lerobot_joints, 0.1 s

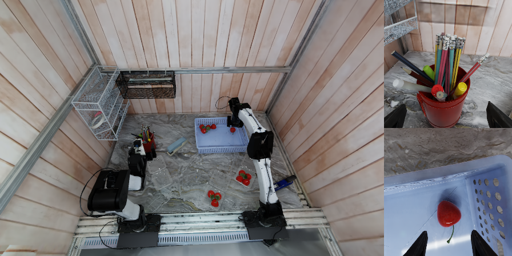R joints 8 147 140 -67 10 16, 553 -257 74, 28 -13 -95, -19 -98 8, 53. L joints 0 89 14 65 -3 -4, 377 316 130, 98 6 -17, 7 -100 4, 94. Camera -125 51 900, 63 -2 -78, -3 -100 -1
{"right_j1.pos": 8.3, "right_j2.pos": 146.5, "right_j3.pos": 140.0, "right_j4.pos": -67.1, "right_j5.pos": 9.6, "right_j6.pos": 16.2, "right_grip.pos": 56, "left_j1.pos": 0.4, "left_j2.pos": 88.7, "left_j3.pos": 14.1, "left_j4.pos": 65.1, "left_j5.pos": -3.4, "left_j6.pos": -3.6, "left_grip.pos": 100}

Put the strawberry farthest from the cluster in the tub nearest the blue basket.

{"right_j1.pos": 8.0, "right_j2.pos": 147.9, "right_j3.pos": 137.0, "right_j4.pos": -62.6, "right_j5.pos": 9.5, "right_j6.pos": 16.0, "right_grip.pos": 57, "left_j1.pos": 0.4, "left_j2.pos": 88.7, "left_j3.pos": 14.1, "left_j4.pos": 65.1, "left_j5.pos": -3.4, "left_j6.pos": -3.6, "left_grip.pos": 100}
